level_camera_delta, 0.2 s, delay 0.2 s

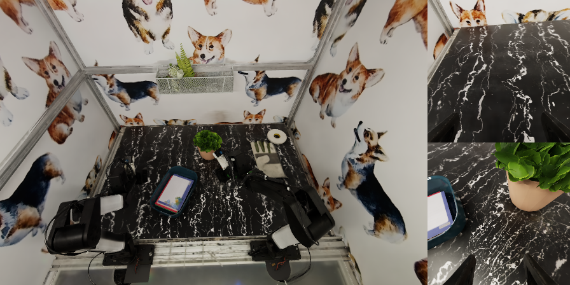R 19 768 469, -54 64 55, 74 5 67, 56. L -407 804 488, -8 46 88, 100 8 5, 93. Camera 884, -1 77 64, 100 1 0

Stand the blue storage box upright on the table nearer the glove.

R371507497471463460499 L500496500501501500500
